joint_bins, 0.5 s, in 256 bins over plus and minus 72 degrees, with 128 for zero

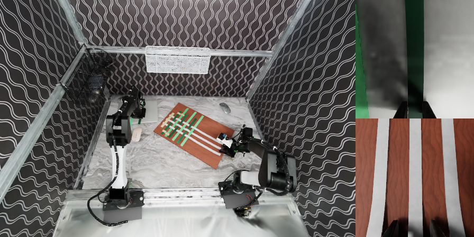R joints -18 73 27 -30 -32 -64, 226 -285 25, 36 44 -82, 76 -65 -1, 34. L joints -8 137 116 -54 1 1, 521 237 29, 25 -4 -97, -14 -99 0, 17. Camera -142 83 885, 59 -11 -80, -12 -99 4

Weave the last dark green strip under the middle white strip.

128 128 128 128 128 128 25 128 125 125 130 128 128 0
